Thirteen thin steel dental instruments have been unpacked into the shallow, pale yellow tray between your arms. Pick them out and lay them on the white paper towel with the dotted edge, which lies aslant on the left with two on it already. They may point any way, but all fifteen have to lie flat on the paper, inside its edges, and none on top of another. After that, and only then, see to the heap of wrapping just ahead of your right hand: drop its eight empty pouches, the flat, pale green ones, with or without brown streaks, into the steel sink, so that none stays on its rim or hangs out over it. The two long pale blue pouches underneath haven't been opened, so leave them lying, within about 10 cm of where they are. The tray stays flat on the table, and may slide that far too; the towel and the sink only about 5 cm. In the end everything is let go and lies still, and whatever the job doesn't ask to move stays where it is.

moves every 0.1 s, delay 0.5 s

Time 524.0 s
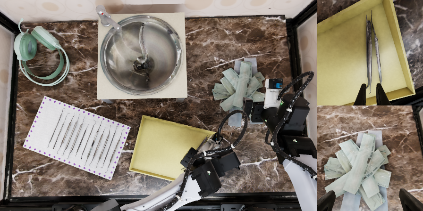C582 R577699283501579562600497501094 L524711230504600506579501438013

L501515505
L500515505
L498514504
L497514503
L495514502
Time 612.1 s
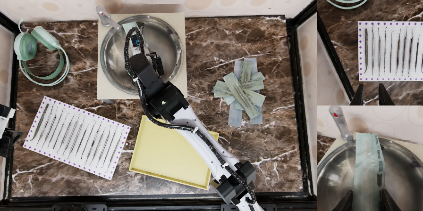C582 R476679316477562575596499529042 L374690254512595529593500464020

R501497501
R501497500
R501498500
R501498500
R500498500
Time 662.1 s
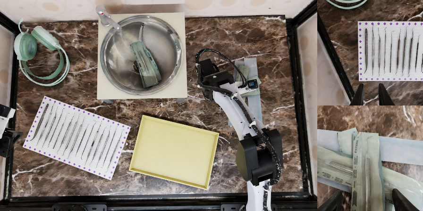C582 R563722292563578507516497401073 L374690254512595529593500464020

R500504500
R499504500
R499504500
R499504500
R499504500
R499504500
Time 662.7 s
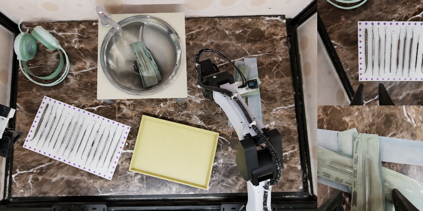C582 R563722292563577507516497401073 L374690254512595529593500464020

R499504500
R500503500
R499503500
R499503500
R499503500
R499503500
R499502500500500501460
R500502500500500501460
R498502501501500501474
R497502500500501502486
R497502500500501502486
R497502500500500502486
R497502500
R497502500
R500492500
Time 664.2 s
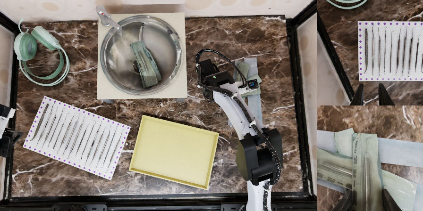C582 R564722292564577507516497401043 L374690254512595529593500464020

R502482501
R504465501
R506448502
R505434501
R503423500
R500432496
R501443493
R501454491
R501459493
R500459495503498499490
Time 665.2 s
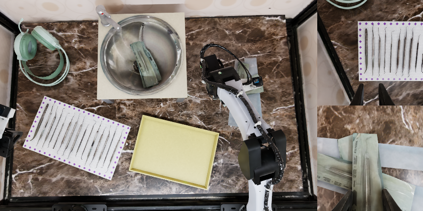C582 R565716294562579505513497401043 L374690254512595529593500464020

R500459496503498499490
R500461498504498499490
R500469499503499499490
R500481498
R500494498
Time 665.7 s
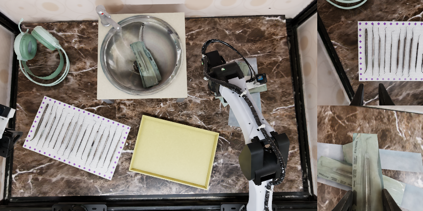C582 R565712293562578503513494401043 L374690254512595529593500464020

R500501498
R500503500
R501503501
R501503501
R501504500
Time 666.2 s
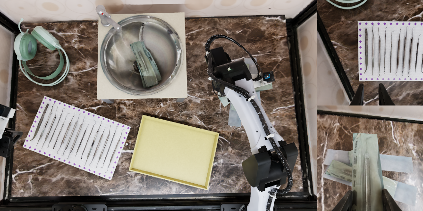C582 R566701292561579506514497401043 L374690254512595529593500464020

R500504500
R500504500
R500504500
R500504500
R500504500
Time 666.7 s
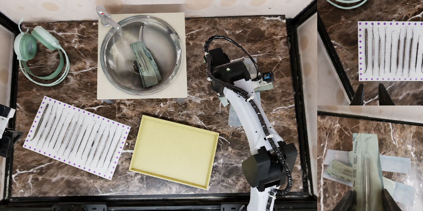C582 R565701292562578507515497401043 L374690254512595529593500464020

R495493502500494500490
R489481504500489500490
R481464507500481500490
R476447510502476501490
R471435513504473502490
R469430516505471503490
R464436517504471502490
R460445516502470501490
R457458514501472500490
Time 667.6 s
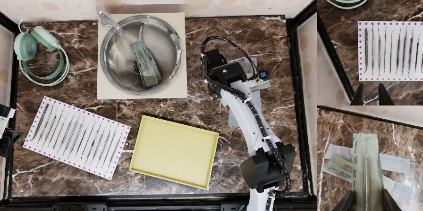C582 R561698292562578511528492404043 L374690254512595529593500464020

R456469512501473499490
R463481510500478498490
R461490513501479498490
R457493517503478499490
R459497518504481499490
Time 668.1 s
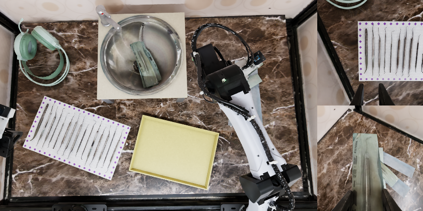C582 R548677299552577536559498419043 L374690254512595529593500464020

R455500520505480500490
R453501521505479501490
R457500521504481501490
R454502521505479501490
R449503522505477502490
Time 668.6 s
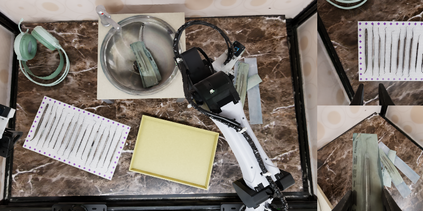C582 R535671301545575549578494438043 L374690254512595529593500464020

R452500520506479503490
R448500520506478503490
R446502521506477503490
R450504520506479503490
R453502519506480504490
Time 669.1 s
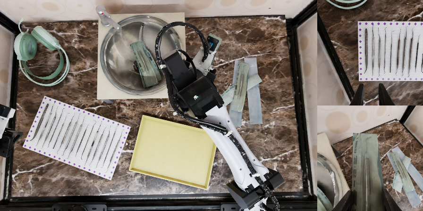C582 R522672305535571560590492457043 L374690254512595529593500464020

R456498518507481505490
R457497518507481505490
R456499517507481505490
R454500516507481505490
R453501516507481505490
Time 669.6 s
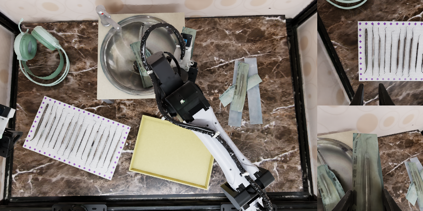C582 R508673310522568570597492478043 L374690254512595529593500464020

R453500516507481506490
R454497516508481506490
R454495516508481507490
R454492516510481508490
R454491516510481509490
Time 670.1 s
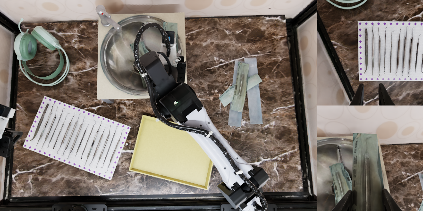C582 R498673314509565576600492495043 L374690254512595529593500464020

R456491515510481509490
R462491513509484509490
R468495510507487508490
R473498508506490508490
R476501507505492507490
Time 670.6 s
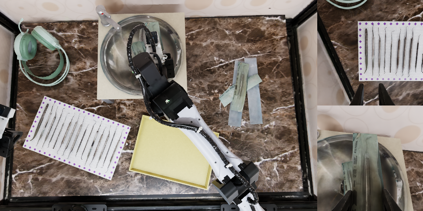C582 R487678317496563578599492512043 L374690254512595529593500464020

R477503506504493506490
R478503506504493506490
R479502506504493507490
R480500506505494507490
R481498506505494507490
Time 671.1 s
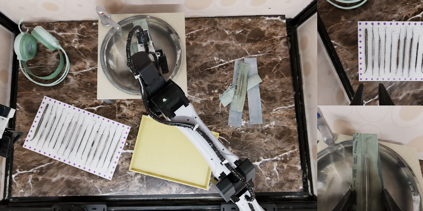C582 R482679319487560579598493521043 L374690254512595529593500464020

R482495506505494507490
R482493506505494507490
R483493506504495506490
R483493505504495506490
R483493505504495506490
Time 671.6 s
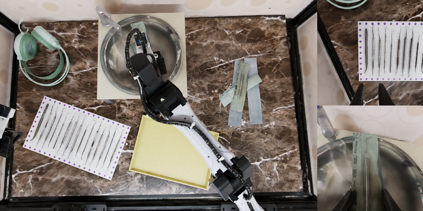C582 R480683320486560579597493523043 L374690254512595529593500464020

R485489505505495506490
R488486505505497506490
R492486504504498505490
R496490503503499503490
R499493502
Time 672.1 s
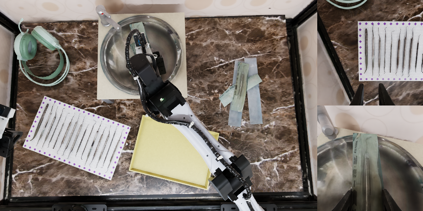C582 R479685320484560578597494524043 L374690254512595529593500464020

R501496501
R502498500
R502499500
R502499500
R502499500
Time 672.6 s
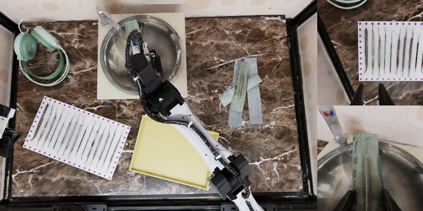C582 R475682321478556580596498528043 L374690254512595529593500464020

R502499500
R502499500
R502499500
R502499500
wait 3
R502499500499501500540
R502499500499501500540
R501499500500501500539
R501499500500501500514
R501499500500501500507
hold
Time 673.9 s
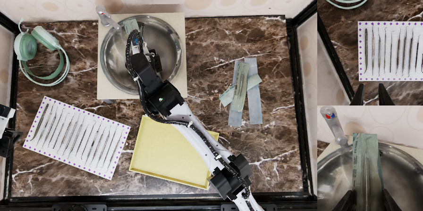C582 R475682322478555580596498528055 L374690254512595529593500464020

hold
hold
hold
hold
R507489492499502500500
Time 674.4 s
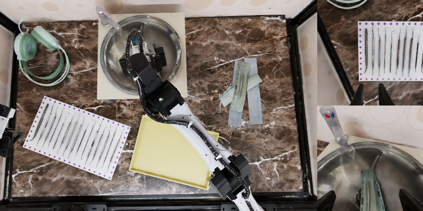C582 R476682321479556580596497528094 L374690254512595529593500464020

R514479484499503500500
R524472477498505500500
R532464473499505501500
R535460474500506502500
R526471481501504502500
R530484486500505501500
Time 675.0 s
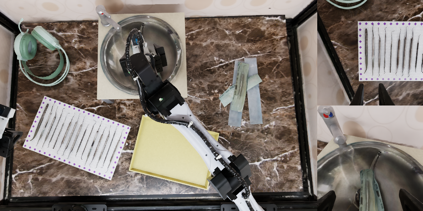C582 R477682321481557580596496526094 L374690254512595529593500464020

R537497487498505500500
R545501486497506499500
R536494492499506501500
R536488495501506503500
R538491493501505503500
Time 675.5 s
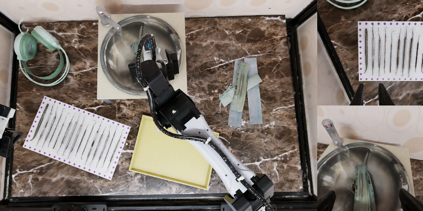C582 R486669312484556581598498521094 L374690254512595529593500464020

R546499490500505501500
R535498494500504502500
R534496496501504502500
R533498495501503503500
R540502490499503502500
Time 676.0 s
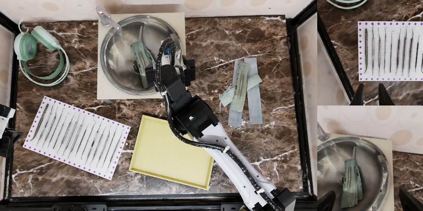C582 R500670307490560579599497515094 L374690254512595529593500464020

R531500493
R532499494501502502500
R533503492501502502500
R539508489499502501500
R530505493
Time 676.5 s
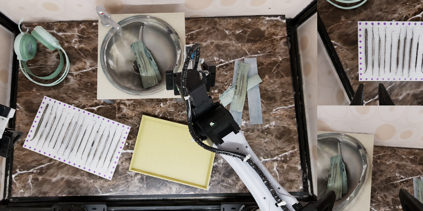C582 R516671304497562579600496507094 L374690254512595529593500464020

R529506494500501501500
R528512492500501501500
R534519488499501501500
R527514492
R525515493501501501500
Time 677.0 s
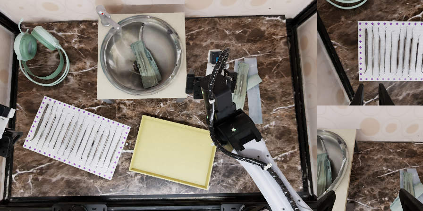C582 R532672301502563578600497499094 L374690254512595529593500464020

R523518493502501501500
R528527489500501500500
R522520492
R521520494501501501500
R519522494502501501500
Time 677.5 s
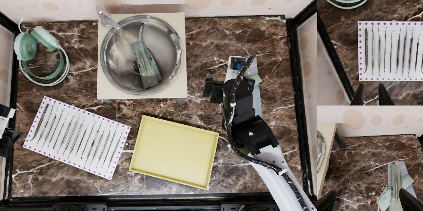C582 R544677298506564577600498493094 L374690254512595529593500464020

R523530491501502501500
R519523493
R518522494502501501500
R517521495503500501500
R519526492501501501500
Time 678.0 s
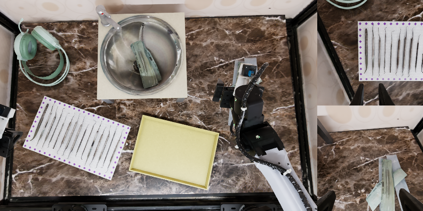C582 R553686294510565575599497489094 L374690254512595529593500464020

R518524493
R510515496502499501500
R507515497501499500500
R506516496
R507519495
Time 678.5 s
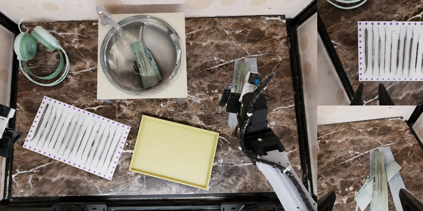C582 R563697290515567573598497483094 L374690254512595529593500464020

R508521494498499500500
R506521494
R505521494
R505523493497499500500
R505524493497499500500
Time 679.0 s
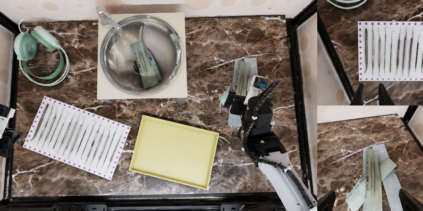C582 R567700289516565575598498480094 L374690254512595529593500464020

R503521494497499500500
R502518494497498500500
R501516494497498500500
R501516494497498500500
R501516494497498500500
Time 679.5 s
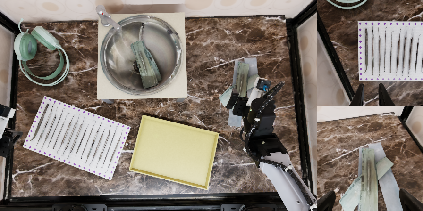C582 R569702289517564575598498479094 L374690254512595529593500464020

R501516494497498500500
R500514494497498500500
R500508497
R499502500
hold
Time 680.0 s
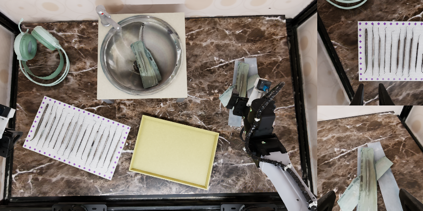C582 R570703289517564575598499479094 L374690254512595529593500464020

hold
hold
hold
R501510509497500500471
R501519517494500500471
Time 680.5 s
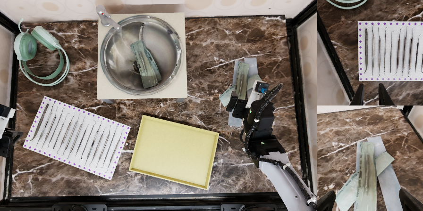C582 R570706287516566573598498481094 L374690254512595529593500464020

R501516518495500500484
R500512515
R499509510500500501500
R499508510
R499509509
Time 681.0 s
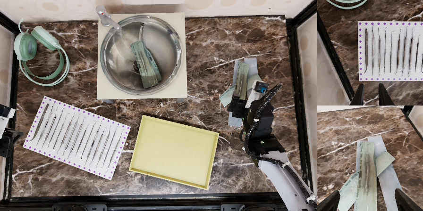C582 R570711289516569571598497481066 L374690254512595529593500464020

R499505509
R499501509503500501500
R500502507
R500503505
R500504504
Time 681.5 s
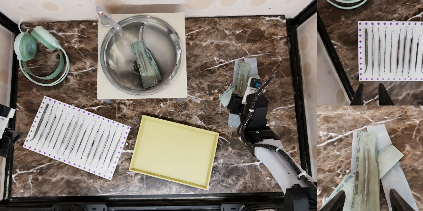C582 R570719291516573567598497481065 L374690254512595529593500464020

R500505503
R500506502
R500507501
R500506500
R500503499
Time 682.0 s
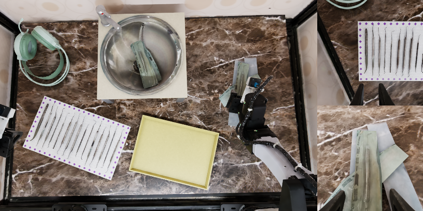C582 R570721292515571569598498481065 L374690254512595529593500464020

hold
R500502498
R500502498
R500502499
R500502499
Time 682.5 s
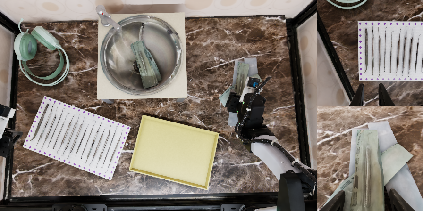C582 R570723293515571569598498481065 L374690254512595529593500464020

R500502499
hold
hold
hold
hold
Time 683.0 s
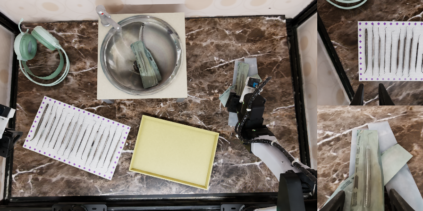C582 R570723293515570569598498481065 L374690254512595529593500464020

hold
R500503499
R500505499
R500505499
R500505498
R501505497
R501505496
R501505496
R500505496
R500505496
R501505496
R501505496
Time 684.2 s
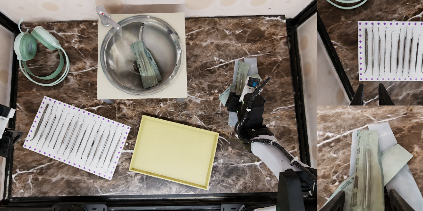C582 R570723294515570570598498481065 L374690254512595529593500464020

R500504497
R500504497
R501504497
R501504497
R500503497498501500463
R500502497498501500463
